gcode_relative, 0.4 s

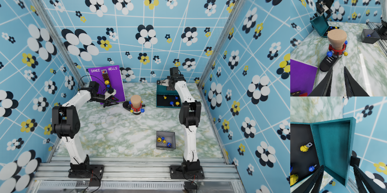R 616 -250 149, 65 3 -76, 76 -4 65, 69. L 415 153 167, 12 -87 -47, -99 -14 2, 27. Camera -110 -53 880, 63 1 -78, 1 -100 0

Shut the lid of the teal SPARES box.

T1 G91 G1 X4.5 Y-1.8 Z-0.4 A-0.7 B-1.0 C-0.3 S69.8
T2 G91 G1 X-0.1 Y-0.6 Z-1.9 A0.2 B0.2 C0.0 S27.7
